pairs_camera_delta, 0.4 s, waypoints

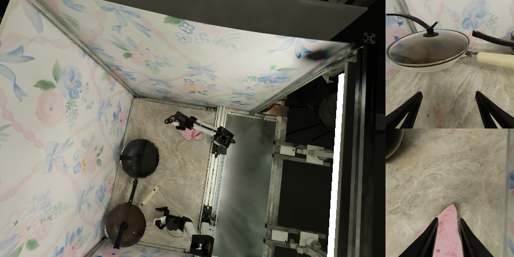R -124 -32 1318, -52 9 85, 7 -99 15, 40. L -271 655 1242, -94 -1 35, 7 -99 15, 93. Camera 1394, 0 -12 -99

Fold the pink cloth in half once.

R: position x=+41 y=-9 z=+9 rotation rx=-8.1 ry=+19.1 rz=-12.0
